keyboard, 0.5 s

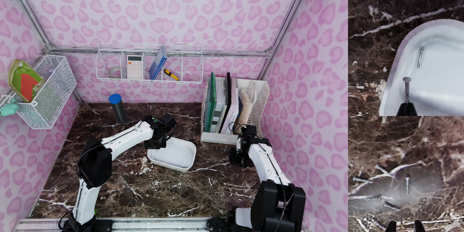R 297 781 362, -2 99 17, 97 6 -26, 18. L -93 783 453, -14 96 24, 99 13 4, 2. Camera 876, 1 77 64, 100 -1 0

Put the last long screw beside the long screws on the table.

R> a2 r1 w2 L> a2 r1 w1 x2
